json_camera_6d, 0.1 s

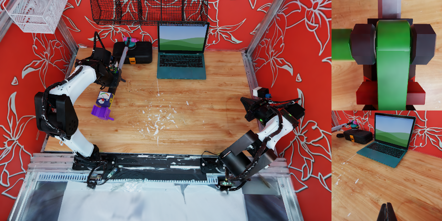R 344 -47 778, -48 -61 63, 87 -44 23, 0. L -269 -141 914, 7 10 99, 98 17 -9, 33. Camera 869, 1 -46 -89
{"right": {"position": [0.344, -0.047, 0.778], "rotation": [-0.138, -0.660, -0.738, 0.866, -0.442, 0.234], "gripper": 0.000}, "left": {"position": [-0.269, -0.141, 0.914], "rotation": [0.181, -0.980, 0.086, 0.981, 0.174, -0.087], "gripper": 0.033}}

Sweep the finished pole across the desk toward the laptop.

{"right": {"position": [0.344, -0.047, 0.778], "rotation": [-0.138, -0.660, -0.738, 0.866, -0.442, 0.234], "gripper": 0.000}, "left": {"position": [-0.269, -0.138, 0.915], "rotation": [0.184, -0.977, 0.106, 0.981, 0.175, -0.084], "gripper": 0.021}}
